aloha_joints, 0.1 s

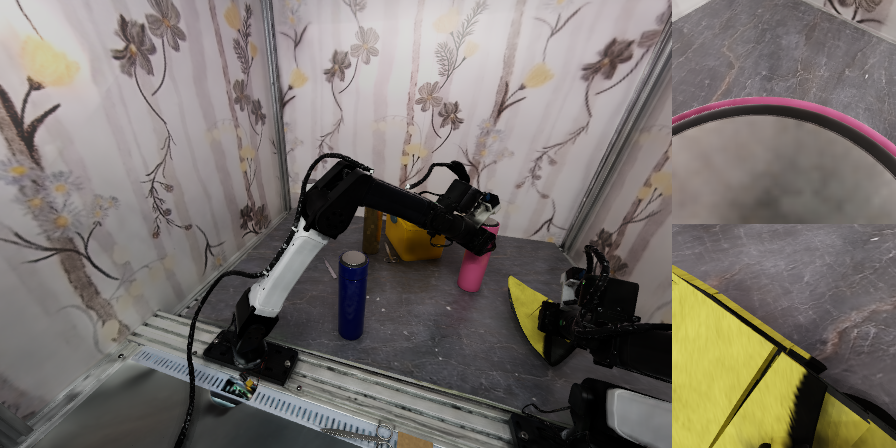R joints -8 50 6 8 0 0, 263 -339 64, 81 -11 -58, -13 -99 0, 9. L joints -50 127 101 -5 2 -2, 402 -188 159, 53 -68 -51, -78 -62 2, 63. Camera -283 25 536, 84 25 -48, 29 -96 0
[-0.868, 2.215, 1.766, -0.082, 0.026, -0.035, 0.62, -0.133, 0.865, 0.113, 0.136, 0.004, 0.001, 0.09]

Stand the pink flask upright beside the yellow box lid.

[-0.868, 2.214, 1.774, -0.112, 0.001, -0.029, 0.21, -0.138, 0.859, 0.107, 0.146, 0.011, 0.000, 0.00]
